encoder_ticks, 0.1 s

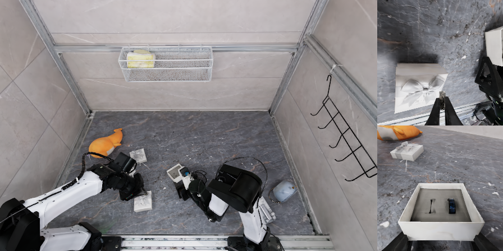R joints 52 114 20 68 14 7, 273 -21 23, 73 55 -41, 60 -80 -1, 69. L joints -29 72 39 -41 19 -57, 190 137 78, 8 -43 -90, 41 -81 42, 8. Camera -129 -57 880, 65 0 -76, 0 -100 0
2643,3341,2281,2826,2204,2133,69,1717,2865,2493,1587,2263,1402,8

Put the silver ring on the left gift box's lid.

2643,3341,2281,2826,2204,2133,66,1724,2795,2439,1638,2284,1423,3
